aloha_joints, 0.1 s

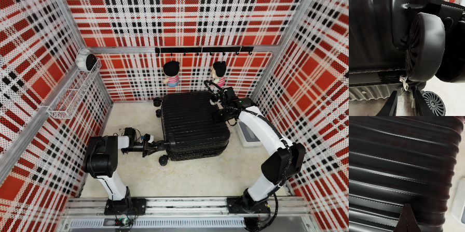R joints 19 96 95 -62 -1 -2, 387 -172 232, 42 16 -89, 34 -94 -1, 0. L joints 2 102 44 -25 77 81, 281 149 107, 6 -97 -22, -100 -6 2, 23. Camera -121 55 878, 64 0 -77, -1 -100 -1
[0.034, 1.776, 0.777, -0.431, 1.352, 1.422, 0.26, 0.334, 1.682, 1.659, -1.075, -0.022, -0.033, 0.00]

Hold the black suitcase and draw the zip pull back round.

[0.005, 1.760, 0.743, -0.250, 1.342, 1.274, 0.27, 0.338, 1.710, 1.633, -1.136, -0.009, -0.026, 0.00]
